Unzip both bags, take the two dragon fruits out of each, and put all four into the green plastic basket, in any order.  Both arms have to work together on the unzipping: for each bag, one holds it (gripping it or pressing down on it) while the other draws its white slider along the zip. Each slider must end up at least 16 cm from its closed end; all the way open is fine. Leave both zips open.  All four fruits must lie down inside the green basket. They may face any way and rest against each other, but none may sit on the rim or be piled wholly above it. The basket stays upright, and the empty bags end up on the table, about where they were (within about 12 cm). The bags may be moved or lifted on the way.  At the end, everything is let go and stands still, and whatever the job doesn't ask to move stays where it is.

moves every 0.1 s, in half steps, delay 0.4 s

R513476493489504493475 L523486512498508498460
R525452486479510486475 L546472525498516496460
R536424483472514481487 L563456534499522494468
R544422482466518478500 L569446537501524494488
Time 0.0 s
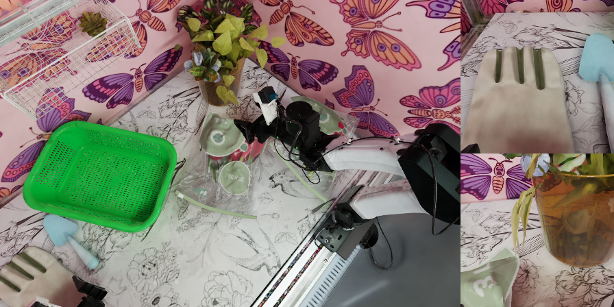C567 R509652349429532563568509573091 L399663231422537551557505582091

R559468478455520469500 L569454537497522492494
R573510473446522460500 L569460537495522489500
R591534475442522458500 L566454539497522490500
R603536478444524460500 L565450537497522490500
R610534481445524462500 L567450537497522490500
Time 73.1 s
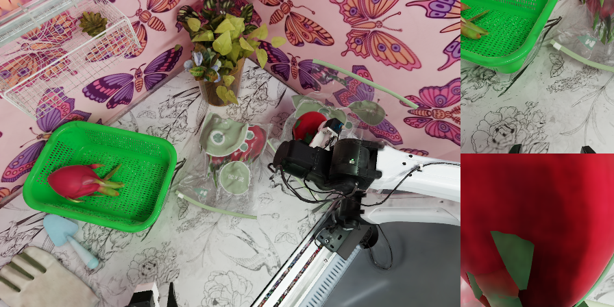C567 R542651316494580560583537459014 L465638237488555582599499515036

R398450516528468505490
R394450515528468505490
R394448515525468507490
R390446515525468507490
R390446511523468506490
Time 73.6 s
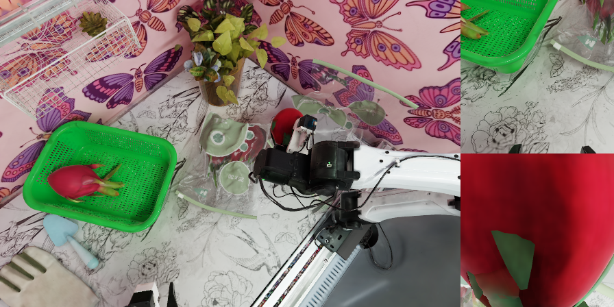C567 R529650315489578561593529479014 L465638237488555582599499515036

R389448509523466508490
R387450505521466508490
R387450505519466508490
R383450502519466508490
R383448502517464508490
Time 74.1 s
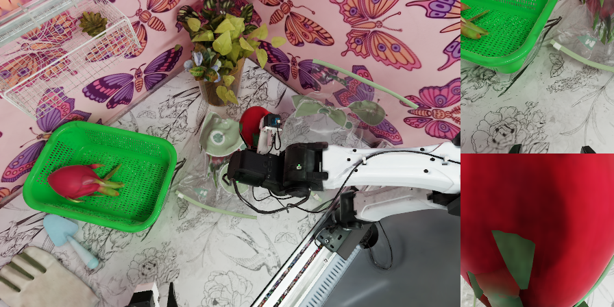C567 R512649315479576562597525502014 L465638237488555582599499515036

R383450500517464508490
R384450498517464508490
R384450498517466510490
R386452497517466510490
R386452497517466510490
